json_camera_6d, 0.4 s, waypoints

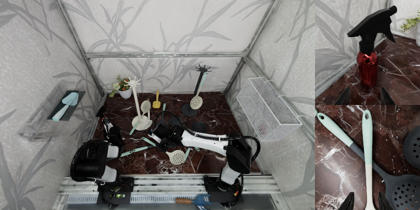R 15 248 807, -32 41 85, 54 -66 53, 33. L -340 142 875, -62 -44 65, 78 -46 43, 39. Camera 869, -1 -64 -77
{"right": {"position": [0.015, 0.248, 0.807], "rotation": [-0.779, -0.627, 0.008, 0.537, -0.659, 0.527], "gripper": 0.033}, "left": {"position": [-0.340, 0.142, 0.875], "rotation": [-0.113, -0.770, -0.628, 0.779, -0.461, 0.426], "gripper": 0.039}}

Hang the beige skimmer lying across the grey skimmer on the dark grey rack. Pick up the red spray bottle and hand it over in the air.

{"right": {"position": [0.015, 0.248, 0.807], "rotation": [-0.778, -0.628, 0.008, 0.534, -0.655, 0.535], "gripper": 0.034}, "left": {"position": [-0.341, 0.136, 0.870], "rotation": [-0.114, -0.746, -0.657, 0.774, -0.481, 0.412], "gripper": 0.040}}
